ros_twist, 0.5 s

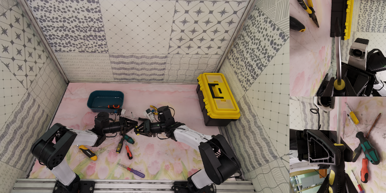R 251 -11 143, 1 92 -38, 9 -38 -92, 24. L 295 3 139, 25 -96 -14, 7 -13 99, 17. Camera -119 -42 902, 63 -1 -78, 0 -100 1

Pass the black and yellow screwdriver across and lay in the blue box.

right_twist: {linear: {x: -0.002, y: 0.000, z: -0.002}, angular: {x: 0.00, y: 0.04, z: 0.00}}
right_gripper: {position: 0.050}
left_twist: {linear: {x: 0.000, y: 0.000, z: 0.003}, angular: {x: 0.00, y: 0.00, z: 0.00}}
left_gripper: {position: 0.003}
